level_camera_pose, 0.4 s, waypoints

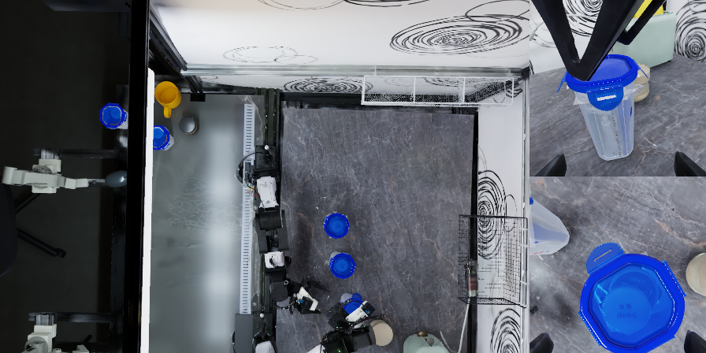R 259 1838 -429, 26 93 27, 69 1 -72, 93. L 175 1898 -395, 91 12 -39, -40 9 -91, 81. Camera 2016, -1 100 2, 100 1 0
R565959143526593527569501428093 L544974151591512461460509409081

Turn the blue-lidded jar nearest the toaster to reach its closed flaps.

R568958143538590521550499413095 L544974151591512461460509409080
